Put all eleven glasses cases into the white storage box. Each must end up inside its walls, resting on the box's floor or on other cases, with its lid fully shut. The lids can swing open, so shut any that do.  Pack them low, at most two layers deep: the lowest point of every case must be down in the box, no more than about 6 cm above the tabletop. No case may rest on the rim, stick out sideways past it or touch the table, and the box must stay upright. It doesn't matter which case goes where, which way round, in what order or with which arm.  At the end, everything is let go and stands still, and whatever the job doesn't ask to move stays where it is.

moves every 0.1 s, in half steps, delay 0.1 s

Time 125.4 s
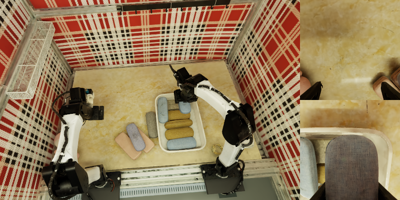C559 R543711381504595530599493509061 L431706356495592540600504503089

R508492500506494500490
R512492503506496498490
R514490505508496498490
R516494505508498496490
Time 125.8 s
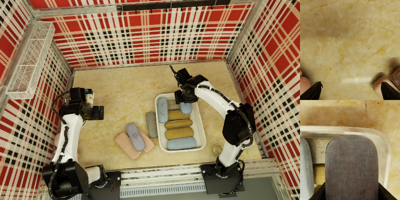C559 R544713381506595530599491510061 L431706356495592540600504503089

R518498503506498494490
R512490505508498498490
R508486504508498500490
R506486504506498502490
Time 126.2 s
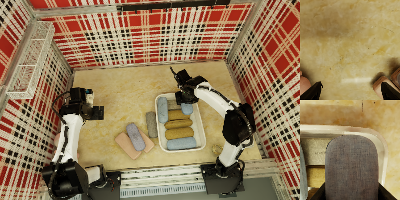C559 R546714381509595530599487511061 L431706356495592540600504503089

R504484504506498504490
R502484504506498504490
R502484504506498504490
R502484502506498504490
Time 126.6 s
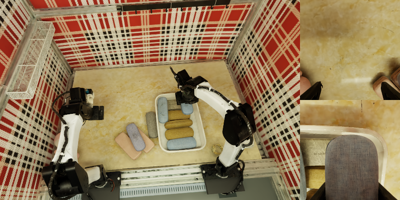C559 R546714381509595531599487511061 L431706356495592540600504503089

R502486500
R500492500
hold
R496504500
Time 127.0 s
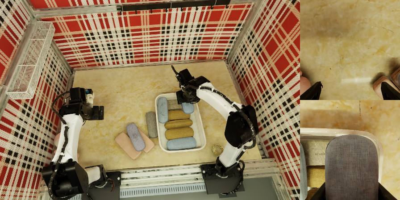C559 R547712382508594534599488511061 L431706356495592540600504503089

R496504498
R498504498
R498504498
hold
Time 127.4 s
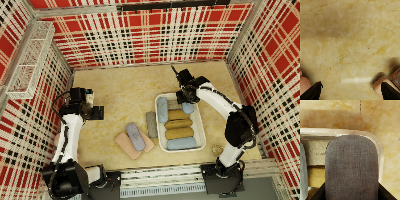C559 R546712381507594534599488511061 L431706356495592540600504503089

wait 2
R502512498501500486490
R506520494502500472490
R516530499502502458490
R520542499503502450490
R530558504501504454490
